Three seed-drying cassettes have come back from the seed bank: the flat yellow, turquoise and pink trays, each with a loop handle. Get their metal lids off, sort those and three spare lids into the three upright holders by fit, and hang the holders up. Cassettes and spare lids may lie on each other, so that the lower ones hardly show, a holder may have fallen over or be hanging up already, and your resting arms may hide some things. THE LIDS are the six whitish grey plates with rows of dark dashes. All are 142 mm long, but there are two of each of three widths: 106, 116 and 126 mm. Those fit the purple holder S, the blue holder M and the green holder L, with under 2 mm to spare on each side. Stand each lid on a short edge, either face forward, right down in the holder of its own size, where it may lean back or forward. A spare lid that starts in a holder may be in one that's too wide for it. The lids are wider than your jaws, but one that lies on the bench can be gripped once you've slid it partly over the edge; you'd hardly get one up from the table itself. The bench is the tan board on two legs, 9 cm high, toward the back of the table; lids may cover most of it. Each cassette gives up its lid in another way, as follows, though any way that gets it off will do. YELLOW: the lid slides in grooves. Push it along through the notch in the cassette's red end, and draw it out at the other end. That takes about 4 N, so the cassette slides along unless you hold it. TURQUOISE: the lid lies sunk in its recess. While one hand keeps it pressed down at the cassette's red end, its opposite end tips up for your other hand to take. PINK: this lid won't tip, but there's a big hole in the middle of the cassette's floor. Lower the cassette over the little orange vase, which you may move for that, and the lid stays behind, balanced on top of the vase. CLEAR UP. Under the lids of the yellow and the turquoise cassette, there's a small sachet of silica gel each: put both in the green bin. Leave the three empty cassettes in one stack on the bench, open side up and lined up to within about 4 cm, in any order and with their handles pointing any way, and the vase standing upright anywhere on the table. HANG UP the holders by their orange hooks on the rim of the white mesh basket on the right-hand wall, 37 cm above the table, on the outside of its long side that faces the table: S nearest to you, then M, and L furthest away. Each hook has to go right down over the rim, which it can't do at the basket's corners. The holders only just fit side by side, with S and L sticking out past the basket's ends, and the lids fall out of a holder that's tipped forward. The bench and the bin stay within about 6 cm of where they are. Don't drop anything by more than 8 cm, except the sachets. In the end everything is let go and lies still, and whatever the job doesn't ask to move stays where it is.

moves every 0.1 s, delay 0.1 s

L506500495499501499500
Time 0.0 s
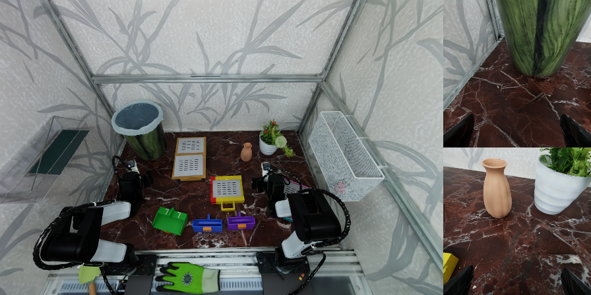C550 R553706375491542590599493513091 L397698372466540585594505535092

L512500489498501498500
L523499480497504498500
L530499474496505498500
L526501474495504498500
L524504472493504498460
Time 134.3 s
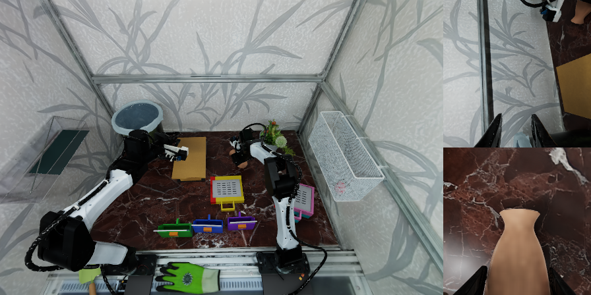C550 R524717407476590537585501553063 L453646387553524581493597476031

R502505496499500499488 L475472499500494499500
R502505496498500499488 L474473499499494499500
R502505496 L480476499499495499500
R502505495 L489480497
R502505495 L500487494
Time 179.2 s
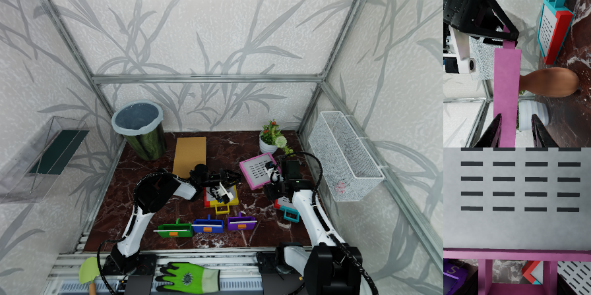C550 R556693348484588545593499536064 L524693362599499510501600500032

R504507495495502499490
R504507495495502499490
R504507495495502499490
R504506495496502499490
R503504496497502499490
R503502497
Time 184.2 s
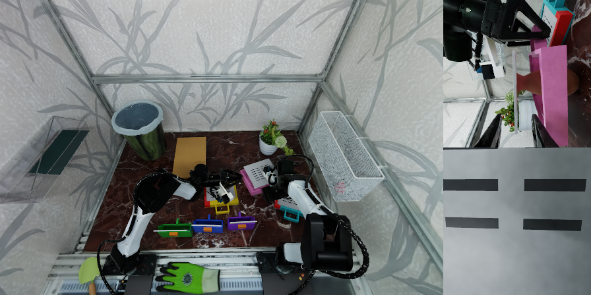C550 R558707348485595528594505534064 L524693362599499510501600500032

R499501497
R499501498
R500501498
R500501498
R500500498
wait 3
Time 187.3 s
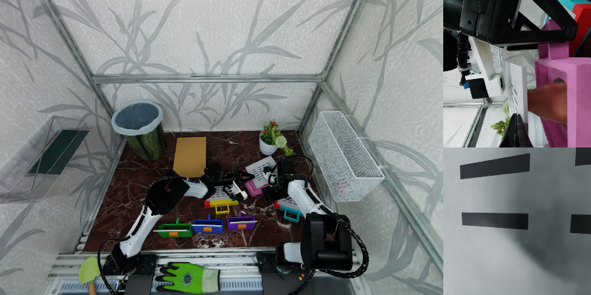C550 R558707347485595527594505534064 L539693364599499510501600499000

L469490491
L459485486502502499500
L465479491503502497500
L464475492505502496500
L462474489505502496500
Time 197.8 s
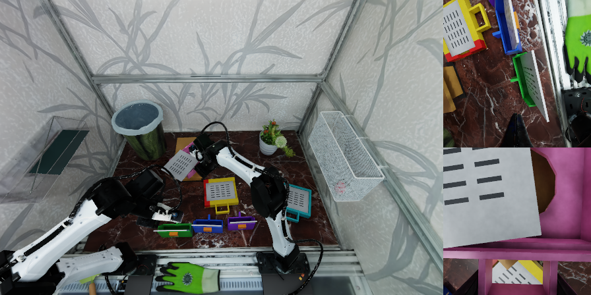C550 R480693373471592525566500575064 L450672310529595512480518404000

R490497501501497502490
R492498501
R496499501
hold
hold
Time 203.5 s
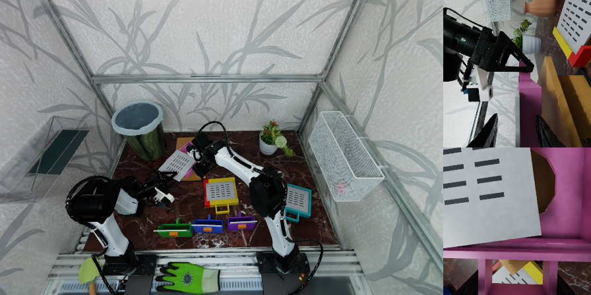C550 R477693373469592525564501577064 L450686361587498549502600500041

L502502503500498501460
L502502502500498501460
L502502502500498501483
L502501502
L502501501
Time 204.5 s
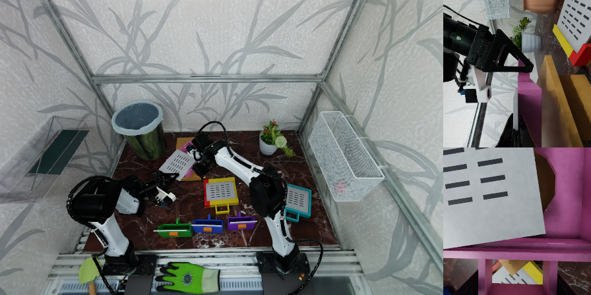C550 R477693374469592525564500577064 L450686362586499550501600499004

L480478503500504500496
L474473509501504500496
L471470513501501501496
L471471512500498502496
L475475503496495503496
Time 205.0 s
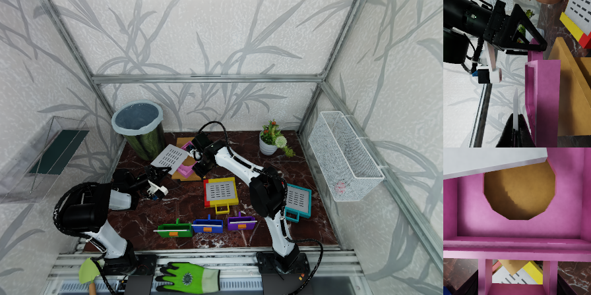C550 R477693374469592525564500577064 L441679367585500553501600498004

L478479496491492503496
L482482488487491502496
L484485484484490502496
L487488481482490502496
L490489477480490502496
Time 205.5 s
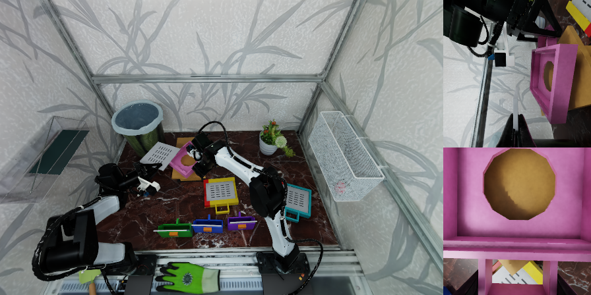C550 R477693374469592525564500577064 L434670364578509561498599488004

L496489472479491502496
L501490468477492502496
L508492463475492502496
L513494460473493502496
L511499468478495501496
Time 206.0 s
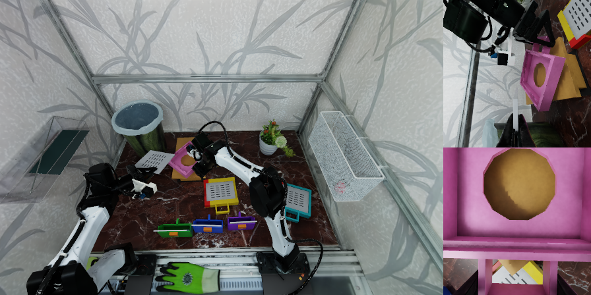C550 R477693374469592525564500577064 L434663353570526566497594466004

L512501468477495501496
L514502466475495501496
L514497469480497501496
L514494466481497502497
L515498465478497502496
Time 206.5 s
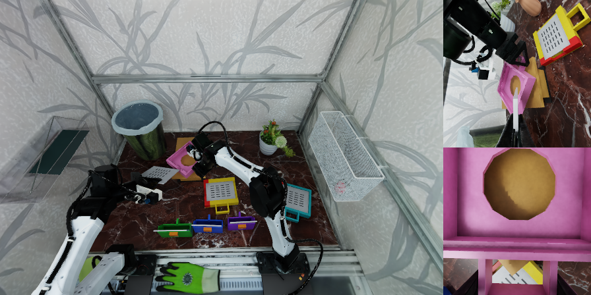C550 R477693374469592525564500577064 L441663341567546558495581442004

L513500472482498501496
L512502472482497502496
L512505471480496503496
L516506466478498504496
L515506466477497504497
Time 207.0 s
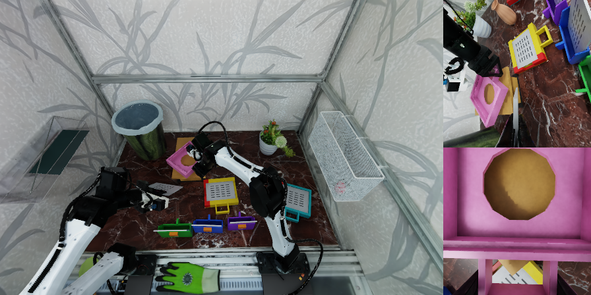C550 R477693374469592525564501577064 L448665328564564543489563423004

L513508467477496505496
L512510470476496506496
L508505480483495504496
L506502483485495503496
L507500484487497502496
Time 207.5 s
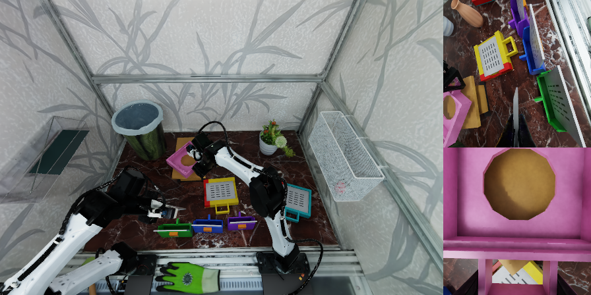C550 R477693373469592525564501577064 L453671316557579523483538409004

L509499484488499502496
L508497488490499501496
L507498490492499500496
L506497492493499500496
L507497492494500500496
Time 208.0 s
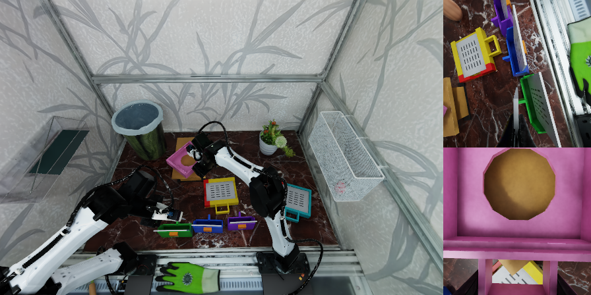C550 R477693373469592525564501577064 L455674311552585510481523405004

L507496493495501499496
R501498500500501500490 L505494496497500498496
R501496499 L504493498498500497496
R501497498 L504492498499500497496
R500499496 L504492499499500497496
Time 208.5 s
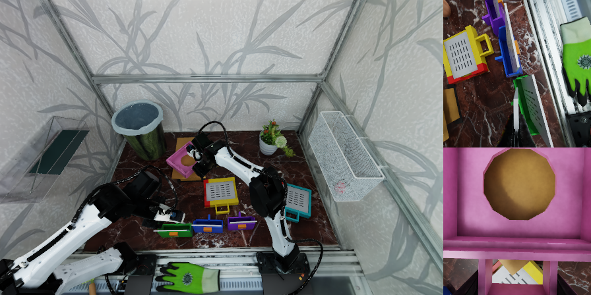C550 R477693373469592525564501577064 L456675309549587506480518404004

R500498496 L504491499499500497496
R499498497 L504492499499500497496
R498494499 L504493499499500497496
R498493499 L503496498499500497496
R498493500 L503497497
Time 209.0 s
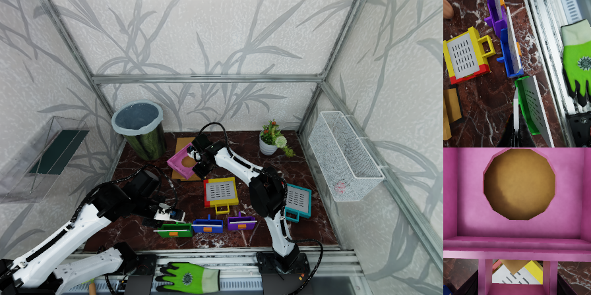C550 R477694373470592524564501577064 L457673309550586506480518404004

R498493500 L502498498
R498493500 L501498499
R499493500
R500494501
R500494502
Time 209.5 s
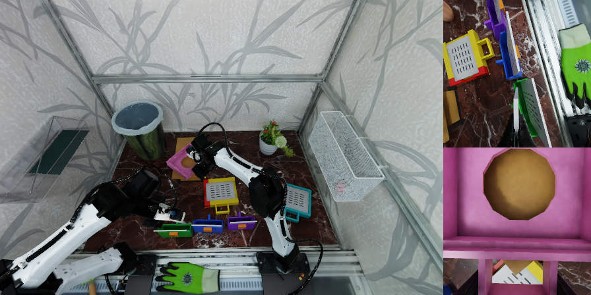C550 R477694372470592524564501577064 L457673309552585505481517403004

R501494502
R500494502
R500495502
R500497502
hold
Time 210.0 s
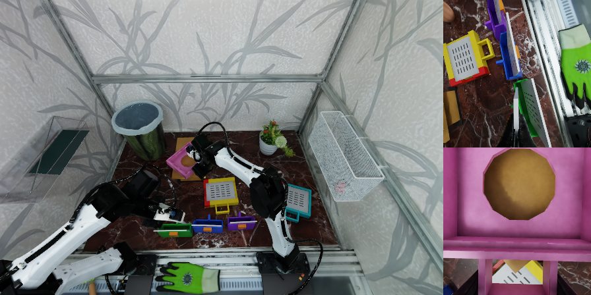C550 R477692372469592525564501577064 L457673309552585505481518404004

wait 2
R500504501 L501503500
R499507502501499501490 L502505499500500499496
R500514503 L502512499
R501519504 L502519498499499498496
R501517504 L502525498497498499496
R500514505 L502525499497496500496
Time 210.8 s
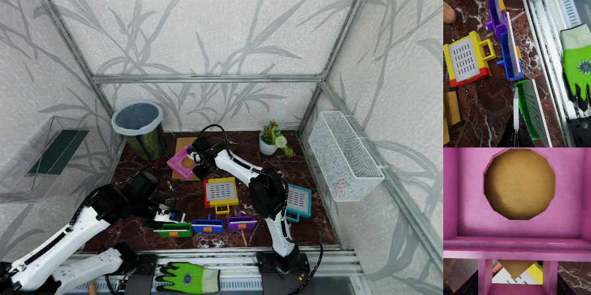C550 R477696372469592526564501577064 L457675308553584506481519404004

R500511504500499500490 L505518502498494500496
R500508503 L508514503499493500496
R500507502499500500528 L507512505499487501496
R501507502499500500528 L504514508499481502496
R501507501499499499519 L503515506500480502496
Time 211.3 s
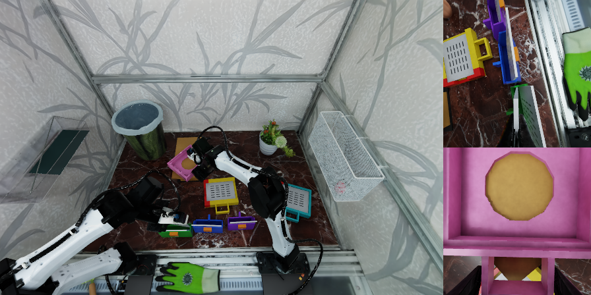C550 R476698373468591527564500577081 L460680308554584507487516402004

R502508500 L503515505502481501496
R504504498 L501517506503486500496
R505499497497499498500 L499520508504491500496
R507491496497499498500 L499521510505494500496
R508485495 L499520509505495501496
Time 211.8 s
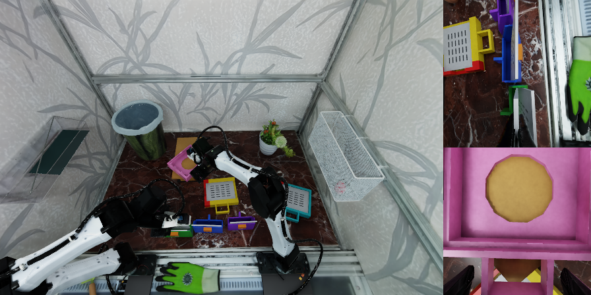C550 R476698373468591527564500577091 L460684307552584514501516401004

R507480496 L499517508505496501496
R506478496 L499514507505496501496
R505481497 L499511507504496501496
R505482497 L499510506504497501496
R504483498 L498511505503497501496
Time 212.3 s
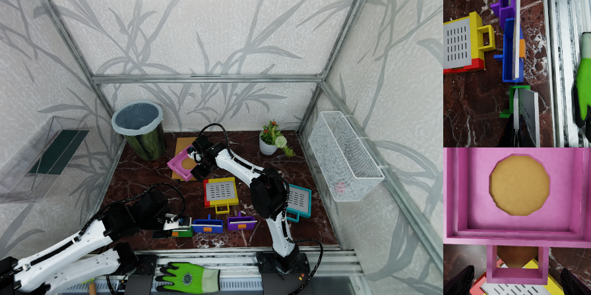C550 R478694372469592525564500577091 L460688307552583518502519402004

R505483498 L498512503503498501496
R504481498500500501500 L498512502503498502496
R505481498 L499512503503499502496
R504483498 L499511504503498502496
R503486499 L498510505503498501496
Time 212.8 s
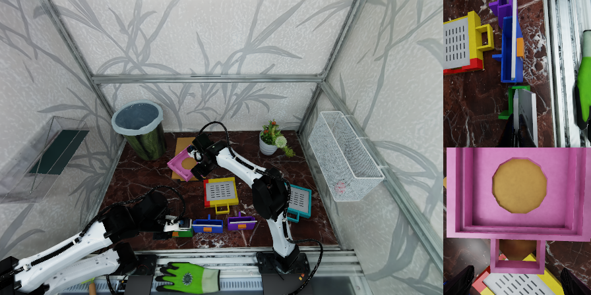C550 R478691371469592525564500577091 L460690307552583518502520402004

R503489499 L498508505503498501496
R503490499 L498507505503498501496
R503490500 L499507505502498501496
R502491500 L499507505502498502496
R501493500 L499506504502498501496
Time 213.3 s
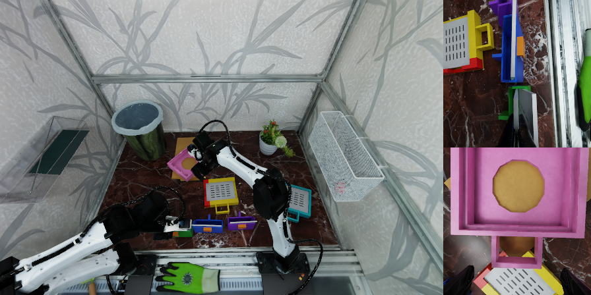C550 R479689371469592525564500577091 L460691307552583519502521402004

R500498498 L499504503
R499501499 L499503501
R499502499 L499502500
L499502500
L499502499
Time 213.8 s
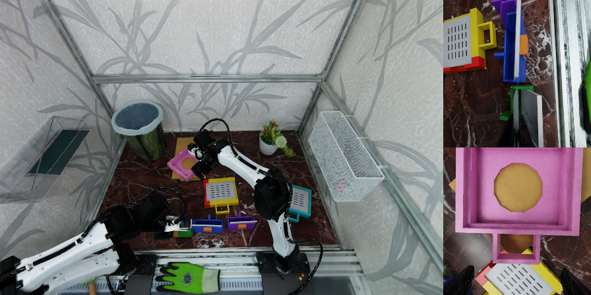C550 R479687371468591525564501577091 L460692308552583521503523403004

L499502499
L499501499
L499502499
L499502499
hold
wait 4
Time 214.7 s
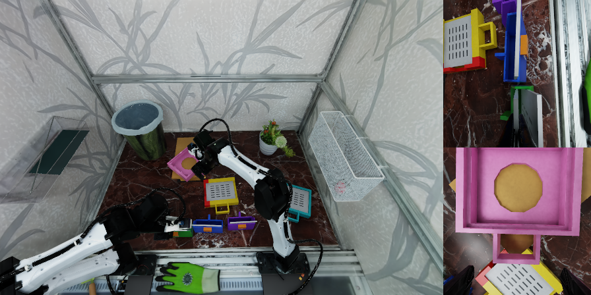C550 R479687371468591525564501577091 L460692308552582522504523403004

R504502496500506500500 L499500500500500501514
R508502492499512499500 L499500500500500501514
R516506480498519499500 L499500500500500501511
R521507471497524498500
R516505475498520499500
R514507477499520499500 L498496498
